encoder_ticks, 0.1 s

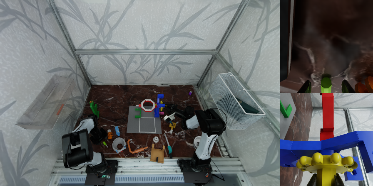R joints 5 113 33 83 -53 -87, 384 -136 139, 54 84 2, -1 -2 100, 24. L joints 17 84 40 -58 7 -29, 156 328 21, -17 -18 -97, 73 -69 0, 41. Camera -111 61 894, 64 -1 -77, -1 -100 0
2101,3330,2428,2990,1443,1053,24,2245,3003,2500,1389,2132,1713,41

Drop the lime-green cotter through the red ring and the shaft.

2101,3330,2428,2990,1443,1053,0,2239,3005,2487,1401,2129,1710,40
